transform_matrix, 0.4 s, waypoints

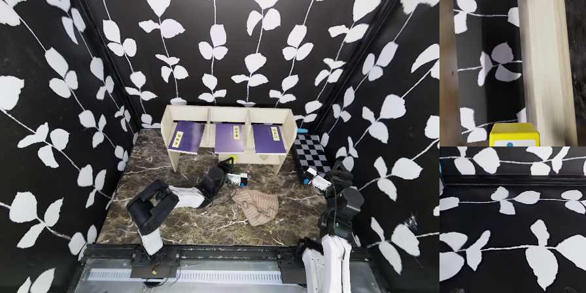R 268 -408 293, 94 -33 -1, 1 -1 100, 69. L 374 -10 170, 87 -46 -16, -14 8 -99, 29. Camera -113 52 893, 63 -1 -78, 1 -100 2
right matrix: 0.331 0.009 0.943 0.268 0.943 -0.010 -0.331 -0.408 0.006 1.000 -0.012 0.293; gripper: 0.069
left matrix: -0.471 -0.141 0.871 0.374 -0.882 0.083 -0.464 -0.010 -0.007 -0.987 -0.163 0.170; gripper: 0.029

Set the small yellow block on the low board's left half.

right matrix: 0.332 0.007 0.943 0.268 0.943 -0.009 -0.331 -0.408 0.006 1.000 -0.009 0.294; gripper: 0.070
left matrix: -0.490 -0.198 0.849 0.420 -0.872 0.114 -0.477 -0.025 -0.002 -0.974 -0.228 0.160; gripper: 0.000
